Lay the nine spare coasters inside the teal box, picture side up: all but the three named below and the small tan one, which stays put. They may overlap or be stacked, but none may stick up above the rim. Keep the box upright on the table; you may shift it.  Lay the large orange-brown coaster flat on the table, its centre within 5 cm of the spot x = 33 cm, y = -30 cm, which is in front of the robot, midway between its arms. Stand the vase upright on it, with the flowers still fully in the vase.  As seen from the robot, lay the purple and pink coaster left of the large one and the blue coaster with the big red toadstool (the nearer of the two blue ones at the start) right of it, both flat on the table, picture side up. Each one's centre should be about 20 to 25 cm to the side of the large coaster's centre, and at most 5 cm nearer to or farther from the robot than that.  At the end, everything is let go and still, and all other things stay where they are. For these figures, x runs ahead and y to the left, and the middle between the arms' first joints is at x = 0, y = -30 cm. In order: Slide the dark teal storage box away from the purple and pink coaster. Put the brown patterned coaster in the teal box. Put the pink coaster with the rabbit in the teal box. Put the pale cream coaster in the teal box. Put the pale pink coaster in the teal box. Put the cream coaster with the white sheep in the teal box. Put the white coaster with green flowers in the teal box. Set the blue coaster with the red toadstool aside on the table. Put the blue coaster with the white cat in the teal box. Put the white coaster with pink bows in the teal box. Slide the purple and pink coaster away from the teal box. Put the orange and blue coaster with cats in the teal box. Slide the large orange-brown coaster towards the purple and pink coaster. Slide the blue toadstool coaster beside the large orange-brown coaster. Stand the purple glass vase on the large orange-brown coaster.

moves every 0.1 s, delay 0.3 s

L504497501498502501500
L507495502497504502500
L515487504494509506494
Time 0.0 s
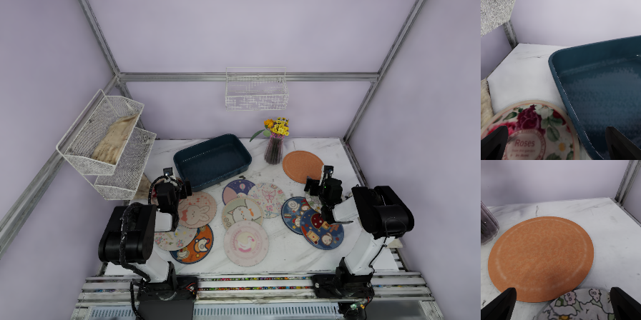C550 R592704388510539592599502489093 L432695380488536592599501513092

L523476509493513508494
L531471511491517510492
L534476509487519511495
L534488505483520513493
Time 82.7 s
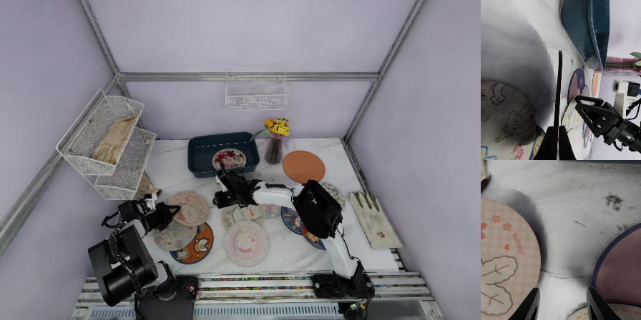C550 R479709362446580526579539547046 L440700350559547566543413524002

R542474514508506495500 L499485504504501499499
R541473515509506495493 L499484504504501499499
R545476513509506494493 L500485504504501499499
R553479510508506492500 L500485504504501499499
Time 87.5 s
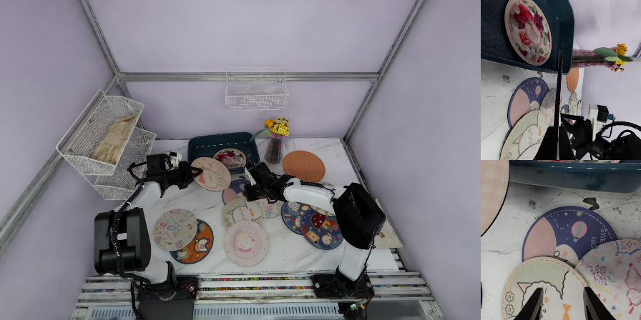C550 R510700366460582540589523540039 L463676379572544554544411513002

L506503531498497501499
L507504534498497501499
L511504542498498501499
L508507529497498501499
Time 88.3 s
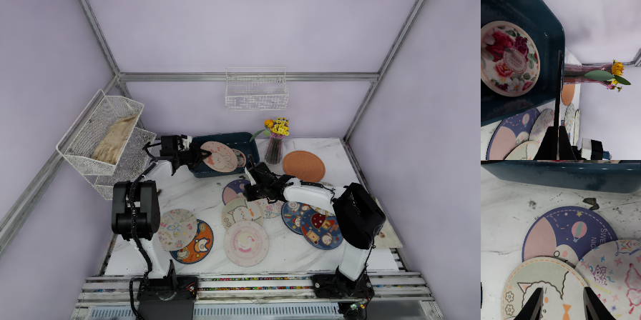C550 R510699366460582540589523540039 L471674401574542553545411509002

L508514526494498501499
L508514529493498501499
L510513538494498501499
L511524534494498502499
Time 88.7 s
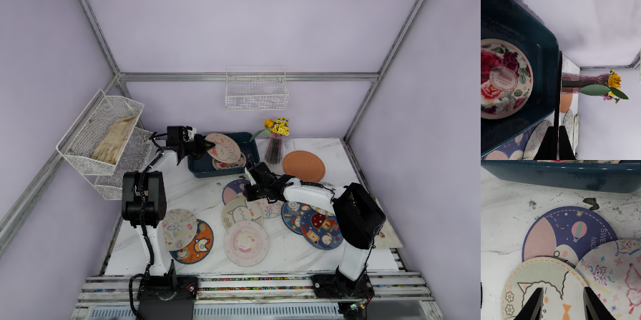C550 R510699366460582540589523540039 L474673412575541552545411507002

L510535527493498502499
L505549515493497501499
L501557508493497501499
L498548503495496501499
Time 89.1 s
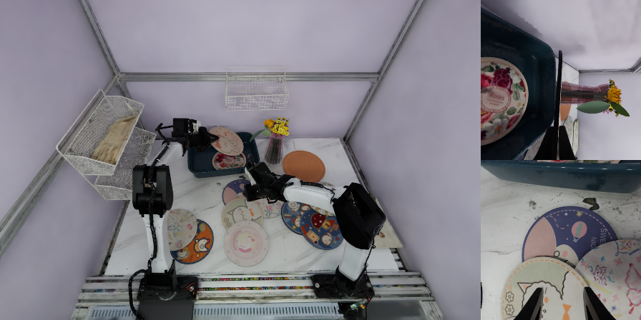C550 R510699366460582540589523540039 L479675425576541551545411505002

L498545502497496501499
L498545502498496501499
L498542502498497502514
L498542501497497502505
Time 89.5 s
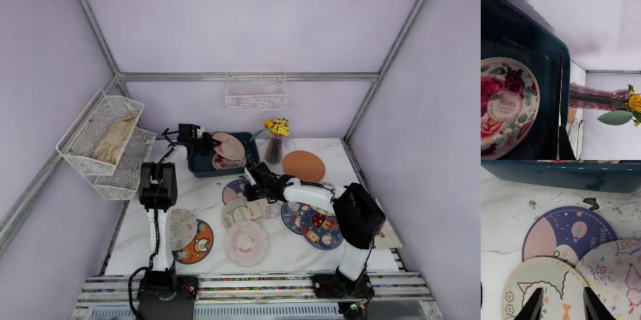C550 R510699366460582540589523540039 L479687426576543549545411509002

L497535500497497503511
L496528499497497504506
L495526498497497507521
L493527497496497509515
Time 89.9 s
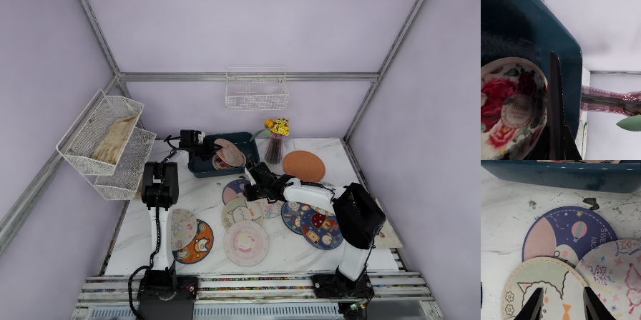C550 R510699366460582540589523540039 L479694426576543549545411509009

L490535495494497513517
L487541493492497517510
L485545493491497521511
L483547493491497523506
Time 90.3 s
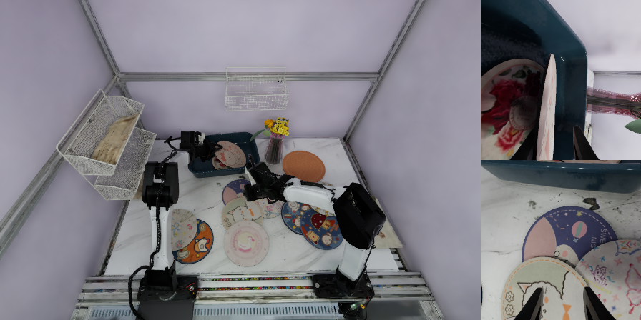C550 R510699366460582540589523540039 L478697427573546550549413508034

L481543491491497523505
L480539489491498523500
L479528489491498521500
L480519490492498520500
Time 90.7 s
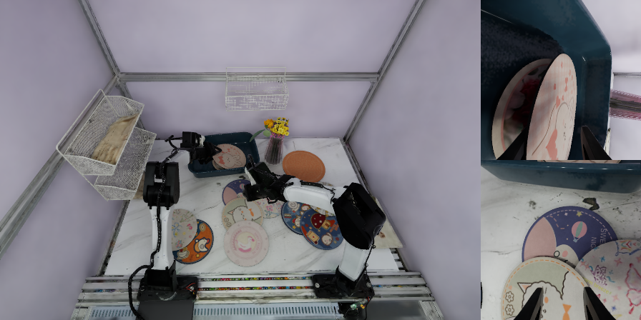C550 R510699366460582540589523540039 L475705426564560549563423512045

L484501488493498515500
L487486486493498512500
L491466483495498506494
L494445483498498501494
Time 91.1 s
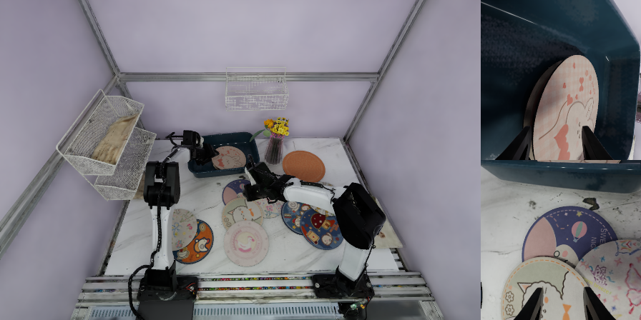C550 R510699366460582540589523540039 L470707425553571547574435514046

L495441485500498499494
L496446488501498498500
L498467490
L497488489496498500500
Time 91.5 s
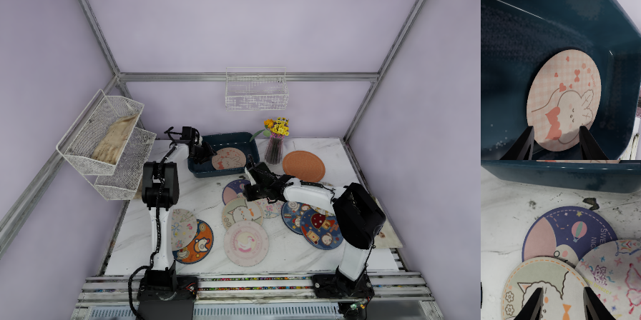C550 R510699366460582540589523540039 L469698421552573544576437516040

L496498491495497500500
L495498492496497501500
L495497494497497501500
L495497495497497501500
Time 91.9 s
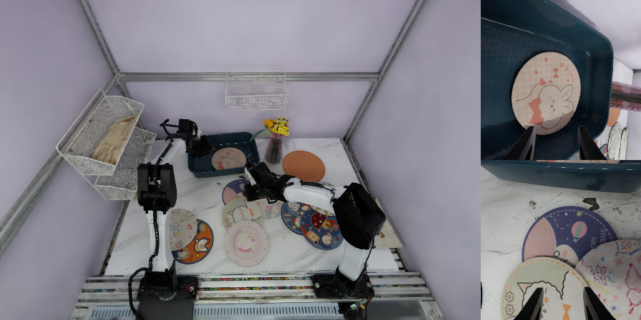C550 R510699366460582540589523540039 L470690420553572545575435514038

L495496496498497501500
L496495497
L496494499
L497496500
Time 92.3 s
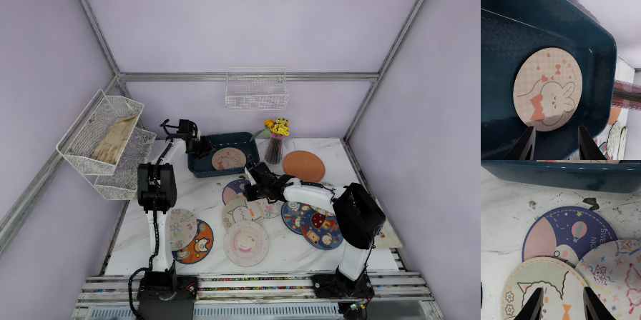C550 R510699366460582540589523540039 L470691419553573543575436517038

L497501500
L498505500
L499505499
L500505499
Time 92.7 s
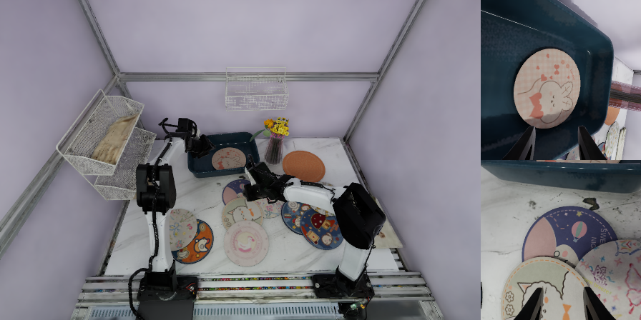C550 R510699366460582540589523540039 L469688419552573545575436517038

L500505499
L500505499
L500505499
L500504499
L500503500
hold
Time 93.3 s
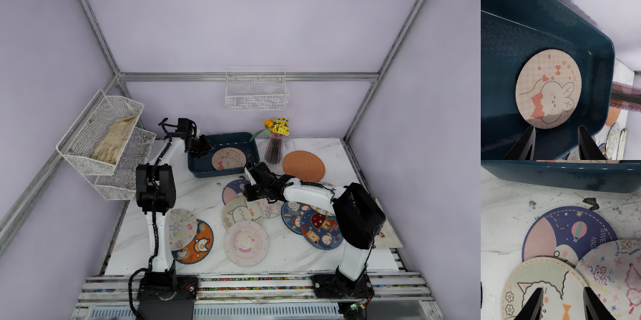C550 R510699366460582540589523540039 L469689419552573545575436518038

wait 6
R494501499 L498502491
R488501497500499500500 L495503481500499501500
R481501495500497501500 L491501468500498502500
R474502494500496501500 L488489464503498502500
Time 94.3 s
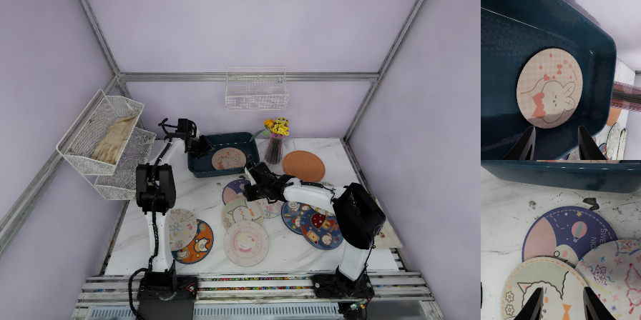C550 R510699366460582540589523540039 L469690419551573544575436518038

R469501495500495502500 L487479466506497503500
R475498498500497502500 L490478482508498503500
R475497499500497502500 L490484481506498503500
R474497498500497502500 L489492476504498504500
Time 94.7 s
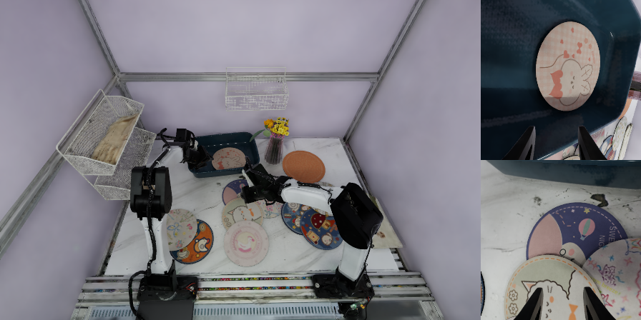C550 R506701364459583539588523542039 L466696406550577540575439524038

R469499496500496502500 L485498463502497504500
R476501495500497501500 L488493474503498504500
R477501495499497501500 L488490477504498504500
R475500495499497501500 L488491476505498504500
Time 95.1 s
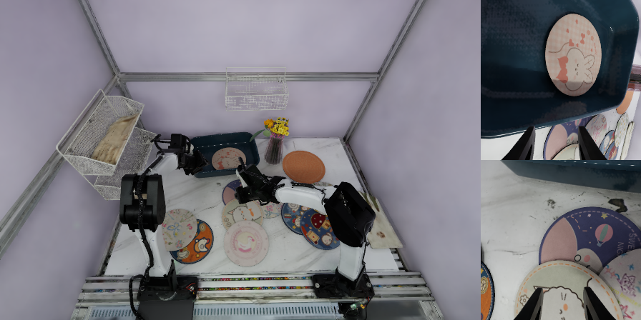C550 R499700364457582538586525546039 L462694395547578542576440526038

R470499495499496502500 L485497463502497505500
R476501494499497501500 L488496474502498504500
R478503492498497500500 L487494476503498504500
R477503493498496500500 L486497472502498505500
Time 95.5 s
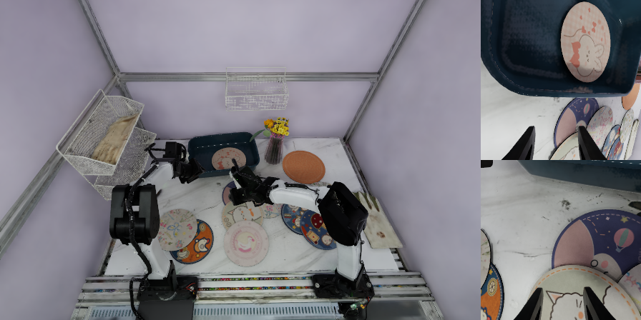C550 R493700363455581537584525548039 L459694386544578543577442527038

R472502493499496501500 L484502461500497505500
R478502493499496501500 L488498472501498504500
R478504491498496500500 L487498472500498505500
R475503492498496500500 L485502469499498505500
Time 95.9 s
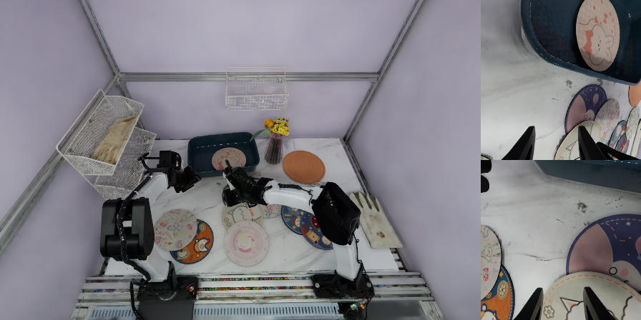C550 R486700361452581535582527551039 L454694374540580545577444530038

R470502492498496501500 L482506459498497505500
R477503491498496500500 L487504468498498504500
R479505490498496500500 L487503469498498505504
R478505491498496500500 L485504467498498505500
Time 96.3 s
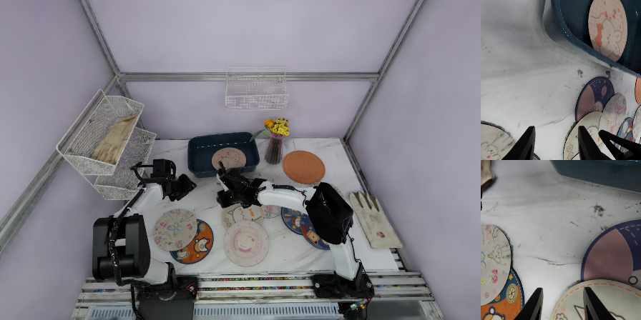C550 R480701360450580533580527553039 L450694367537580547578446532038

R473505491498496500500 L481507457497496506500
R478504491498496500500 L486505467497497505500
R478505490498496500500 L486506468496498505500
R477505490498496500500 L483509466495498505500
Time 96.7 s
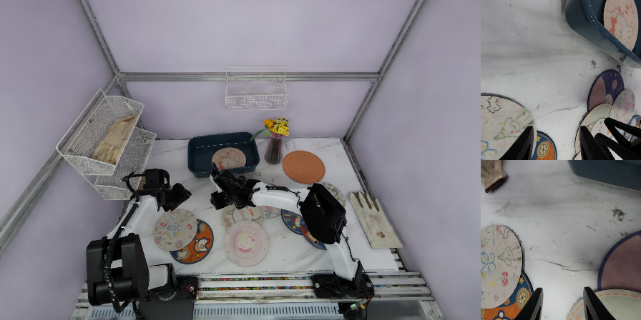C550 R474701358448580531578528556039 L445694357532582548578449535041

R472505491498495500500 L478512457495496506500
R478505490498496499500 L486508466495498505500
R479506489497496499500 L486508468495499505500
R479506489497496499500 L482510467494498506500
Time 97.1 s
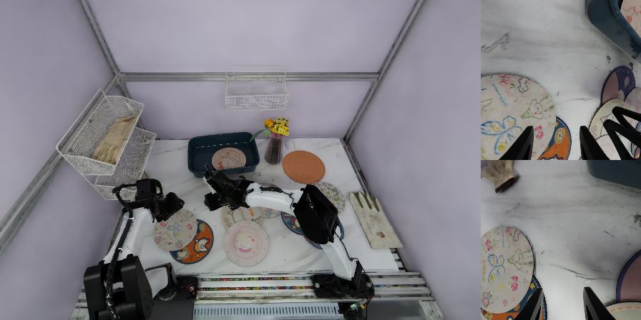C550 R467701357446579529575530559039 L438696346525584549578453541041

R474506489498495500500 L476513459494496507500
R480507489498496499500 L485510468495498505500
R480508488497496499500 L483511471494499506500
R478508488497496499500 L479513473493498506500
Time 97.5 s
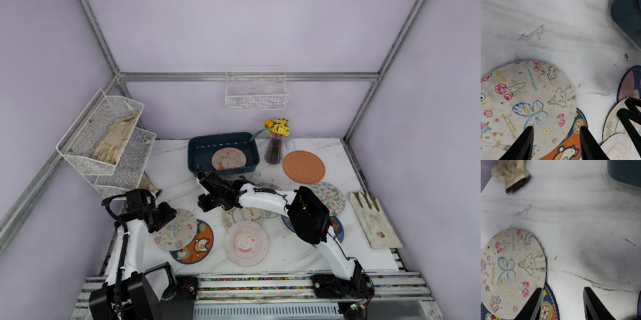C550 R461701355444579527573531561039 L433697338519585549578457545041

R476507490498495500500 L474514471493496507500
R481508489498496499500 L481511475494498506500
R485513489498496498500 L487513482496500505505
R488516491498497498500 L490515487496501504505
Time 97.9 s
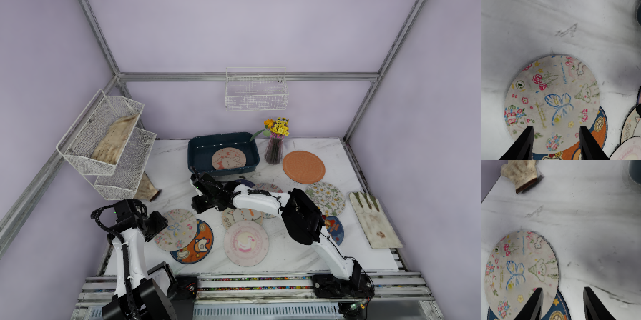C550 R454701354442578525570532564039 L423700329509588546576464553041

R489517492498497499500 L491517490496500503500
R491517492498497499500 L491513494497500504500
R490513493 L491511496498500504500
R490509494 L493508497499500503500
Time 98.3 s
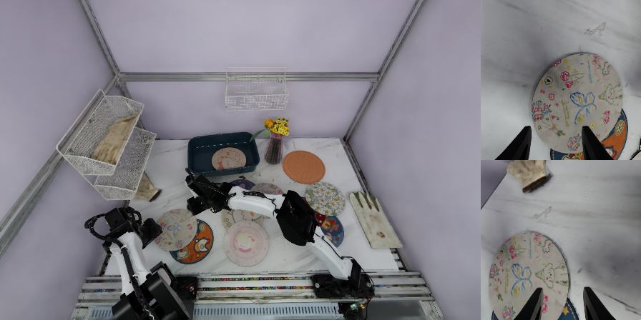C550 R451704352442578523569532565039 L419704325505590544576468556046

R490508495 L495508498
R491509495 L498509498
R491511496 L500511498
R492513496 L500511498
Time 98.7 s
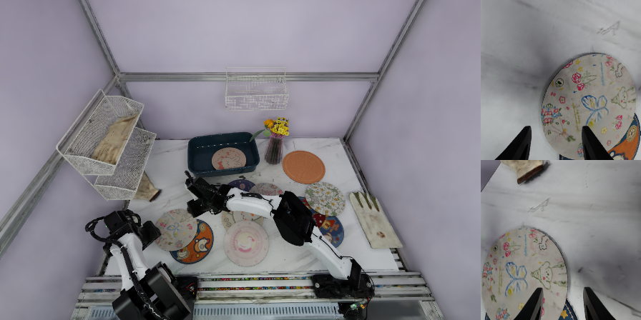C550 R451707352443579521569532565039 L417706324503590543576470557046

R493515495 L499508499
R494514494 L499505499
R495514493 L499503499
R496513493 L499503498
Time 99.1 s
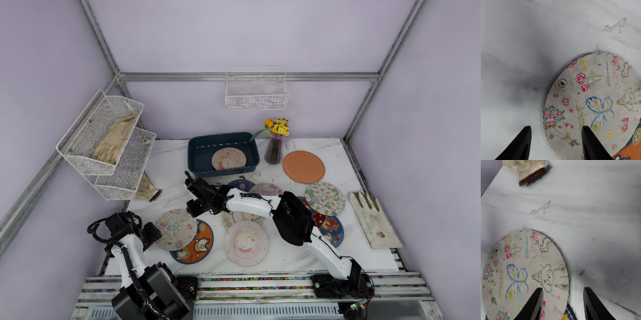C550 R450707352442578522568533565039 L417709324503590543577470557046

R496513493 L500503498
R496513493 L500503498
R497512494 L501503498
R498508496 L501502498
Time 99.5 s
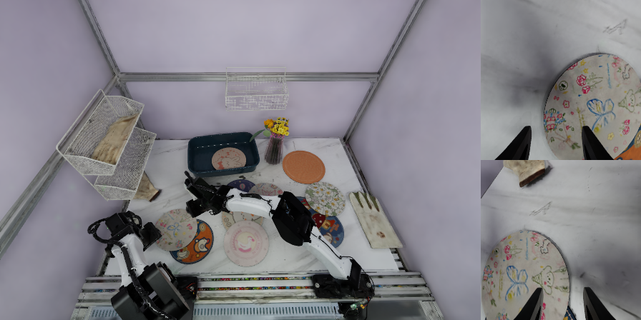C550 R449707352441578522568533565039 L417709324502590543577471557046

hold
R499497502
R499496502
R500496502
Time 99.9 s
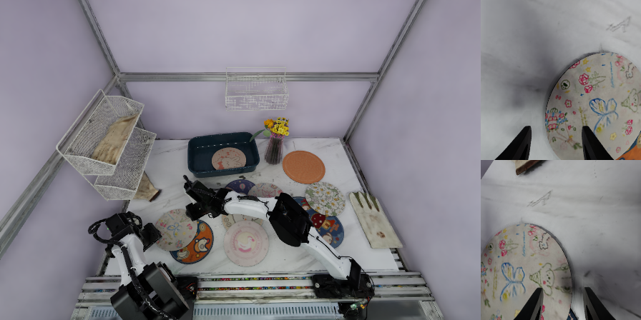C550 R449712350442579520568533566039 L417710324502591542577471557046

R500496502
R500496502
R500497501
R500497501
R500497501
R500497501
R501502499 L501504498500500499496
R502506497 L502509496501500498500
R503512495 L502514495502500497493
R504517493 L502515496503500497495
R501513495 L500510501504501498500
R499509496 L499506505505502500500
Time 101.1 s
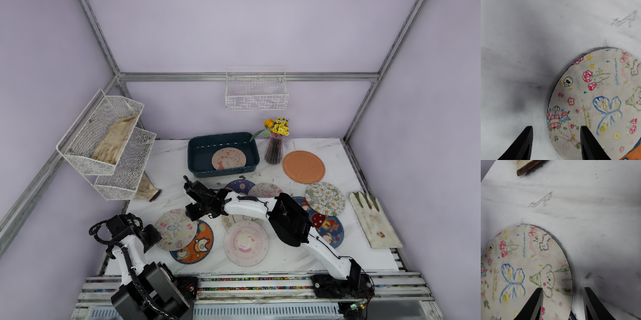C550 R449714350442579520568533566039 L418713321503591541576471558041

R497508497 L498503507505502501500
R499513496 L498504507504501501500
R500514495 L499504506503501500500
R501518495 L500506504
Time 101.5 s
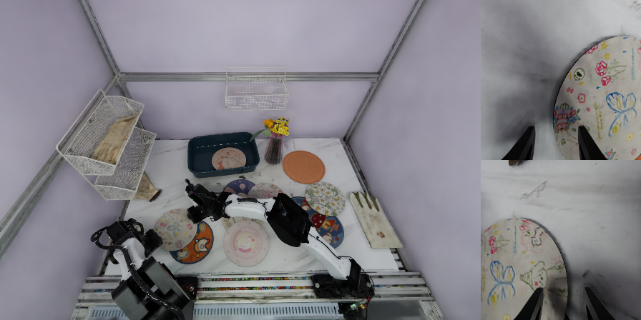C550 R449716349441578520567533566039 L418716320505591542576469557038

R501518493 L503505503
R500517492499501497500 L505505503
R496516489499501497500 L507504503
R493515486499501497500 L510505504
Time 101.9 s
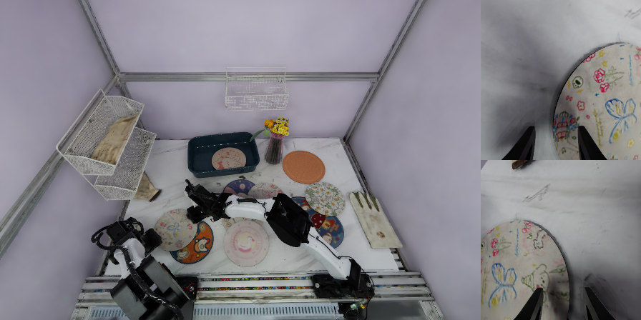C550 R448716350440577521567534567039 L417716322503590544577469556038

R491513485498500497500 L511504503499499497500
R491512485498500497500 L511504503499498497500
R494512487498501496500 L510502501498497497500
R495511487498501496500 L511501501499497496500
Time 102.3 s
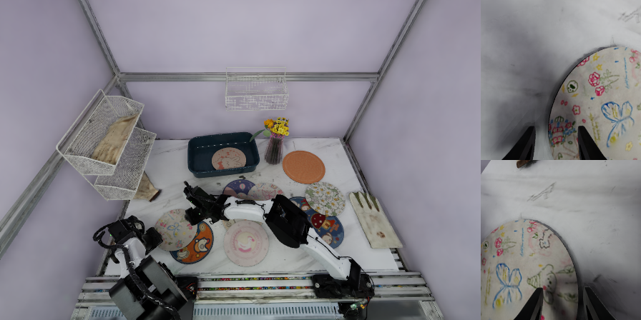C550 R446716348439577521566534567039 L418716324503589545578469554038

R496511487498500496500 L510497501500498496500
R496511485498499497500 L509494501500499495500
R496510485497498498500 L508491501501499495500
R496510485497498498500 L507487503502500495500
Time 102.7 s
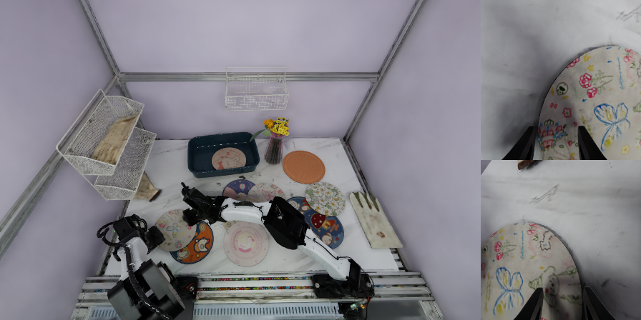C550 R445716348441577524568532566039 L419717324501590544577471556038

R496509484496498499500 L505484504507500490500
R496509484495498500500 L503481507512500486500
R495508484494498501507 L503479509517501481500
R496507486493498502507 L506479511519504479500
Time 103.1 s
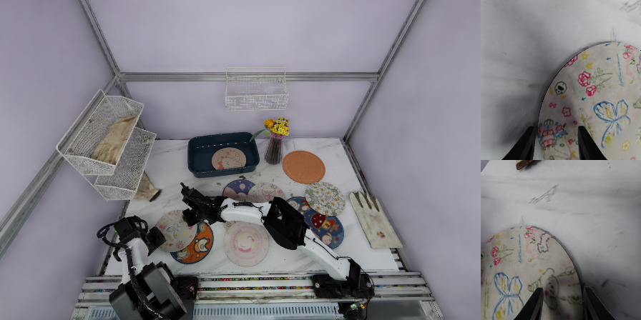C550 R445716348441577524569532565039 L420716322504591542576470558038

R497507488493498503508 L508479513522505478495
R498507488493498503500 L509478514523506479495
R499508489493497502500 L512479516524506479493
R500508488494497501500 L515479519525506480500
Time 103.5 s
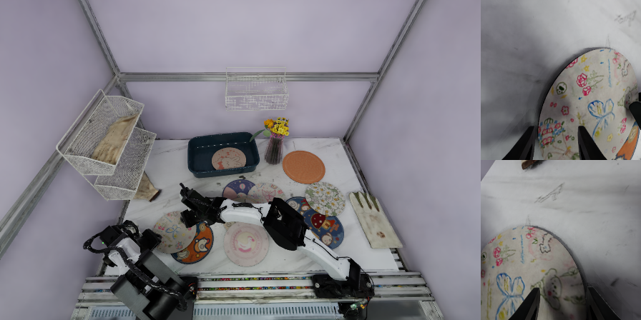C550 R443716346440576522568535564047 L418714321517584551565451558036

R500509487494497501500 L518480520524505480493
R499509484494496500500 L520480520523503480495
R499507482494495500500 L519474520522502481489
R499506479494495500500 L518469519522501480491
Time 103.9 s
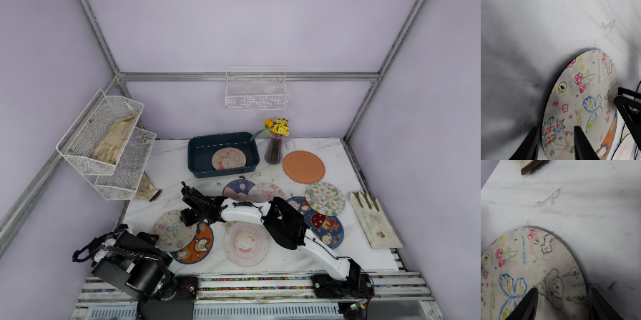C550 R444716348439576523569537563050 L418714322530574561558435550028

R504499482494494500500 L518462518521500480486
R509492485494494500500 L521458516520499478490
R517481488494494499500 L524457513518499477487
R521469489494494499500 L523459510515499478493
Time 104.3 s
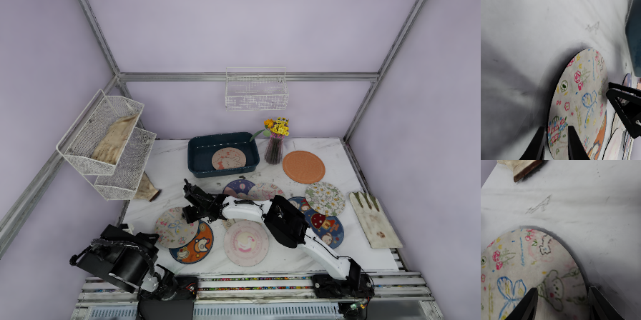C550 R445716351439575524570537562050 L418712325535565567555428541013

R518466489496494500500 L518465508511499481500
R528464499500499499500 L509471506508499488500
R538466510504503498500 L504474506506499492500
R548471515506506497500 L502475505505498494500
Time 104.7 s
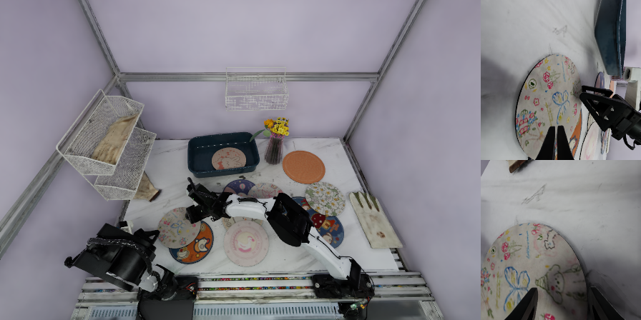C550 R449715348440578518569540561050 L423705327544553573545417533000

R551473521507507497494 L502477504504498495500
R552473525509508497494 L501479504504498496500
R550473526510509497500 L501481504503499496500
R535474523510507499500 L500484504503499496500
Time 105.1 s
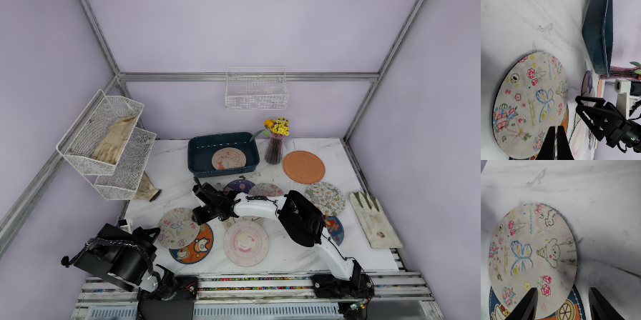C550 R459710344442580514570539560049 L424701327546548574541414530000

R534475522510507499500 L499486504503499496500
R538476522510507498500 L500488504503498497500
R548478522510508496500 L500488504503498497500
R539477523509507497500 L500489504503498497500
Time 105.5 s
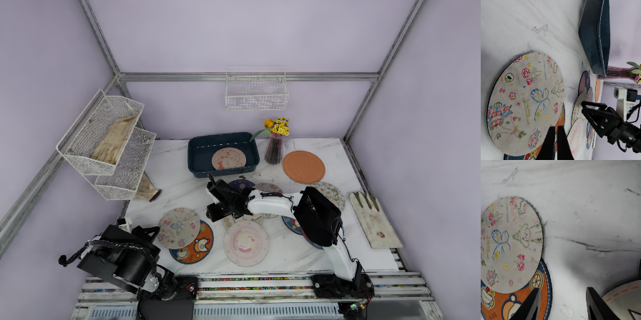C550 R473707347446582520575535557045 L424698327547548574540414530000

R539476523510507497494 L502488504503499496500
R543479520509507496494 L503488504503500497500
R548483518508508495500 L503490504502500498500
R538482518508507496500 L514482506501503498500
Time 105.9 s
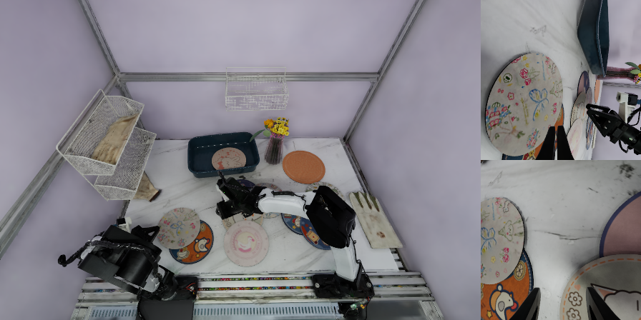C550 R482705349450583524578532554043 L424697328546547575540413530000

R528483517508505497500 L523474509501505498500
R520487513507504497500 L526471510501506498500
R517490510506503497500 L525471513500504497500
R515489510505503497500 L523475514499503495500
